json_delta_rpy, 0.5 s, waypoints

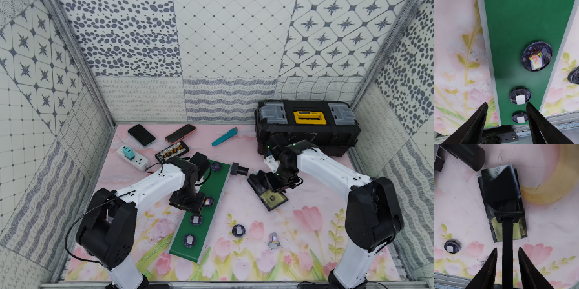R 332 -162 97, 10 3 -99, 33 -95 0, 31. L 257 152 85, -1 0 -100, -35 -94 0, 59. Camera -111 59 887, 64 0 -77, 0 -100 0

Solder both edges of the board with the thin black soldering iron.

{"right": {"position": {"x": -6.7, "y": -2.8, "z": 10.0}, "rotation": {"roll": 0.0, "pitch": 0.0, "yaw": -0.5}, "grip": 0.00}, "left": {"position": {"x": 0.0, "y": 0.0, "z": 0.3}, "rotation": {"roll": 0.0, "pitch": -0.1, "yaw": 0.0}, "grip": 0.66}}
